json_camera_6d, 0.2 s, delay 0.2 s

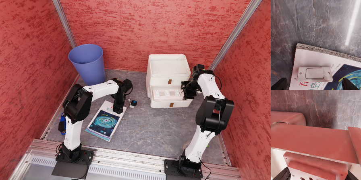R 331 25 854, -14 41 90, 2 91 -42, 70. L -110 125 874, -6 63 78, -8 77 -63, 78. Camera 821, 2 -62 -78
{"right": {"position": [0.331, 0.025, 0.854], "rotation": [0.990, 0.034, 0.135, 0.025, 0.909, -0.415], "gripper": 0.070}, "left": {"position": [-0.110, 0.125, 0.874], "rotation": [0.995, 0.103, -0.006, -0.084, 0.773, -0.629], "gripper": 0.078}}

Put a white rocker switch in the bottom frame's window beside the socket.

{"right": {"position": [0.326, 0.032, 0.879], "rotation": [0.992, 0.013, 0.125, 0.038, 0.915, -0.402], "gripper": 0.054}, "left": {"position": [-0.110, 0.135, 0.886], "rotation": [0.995, 0.099, -0.003, -0.079, 0.770, -0.633], "gripper": 0.079}}
